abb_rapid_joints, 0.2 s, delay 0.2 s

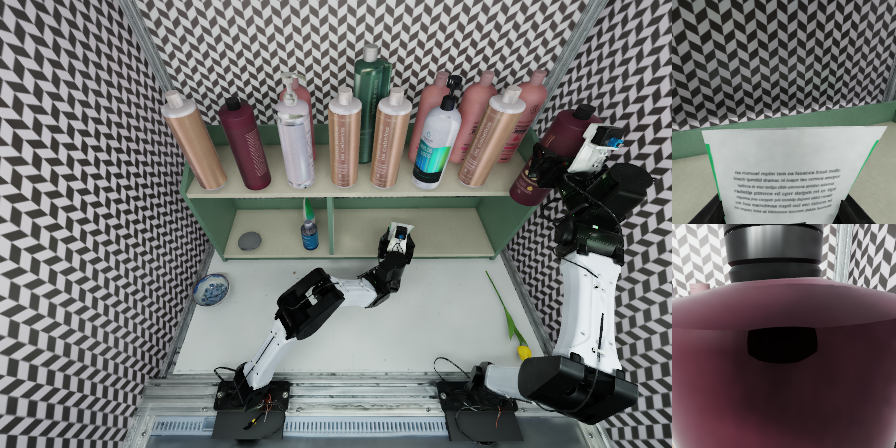R joints -24 76 89 -5 -20 2, 403 -415 525, 99 -7 11, -8 -100 1, 77. L joints -55 130 82 48 -40 1, 429 -126 181, 97 -26 -2, -26 -97 0, 60. Camera -110 65 899, 63 1 -78, 0 -100 -1
T_ROB_R: MoveAbsJ [-24.3,75.6,88.9,-5.0,-19.5,2.3], vmax, fine, tool0;
T_ROB_R: g_MoveTo 76.6;
T_ROB_L: MoveAbsJ [-55.4,129.7,81.5,48.3,-40.3,1.1], vmax, fine, tool0;
T_ROB_L: g_MoveTo 59.8;

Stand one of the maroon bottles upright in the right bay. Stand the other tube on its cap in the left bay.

T_ROB_R: MoveAbsJ [-23.8,65.4,75.8,-2.1,-19.3,3.1], vmax, fine, tool0;
T_ROB_R: g_MoveTo 36.9;
T_ROB_L: MoveAbsJ [-57.4,117.9,62.9,57.2,-44.0,1.7], vmax, fine, tool0;
T_ROB_L: g_MoveTo 20.1;
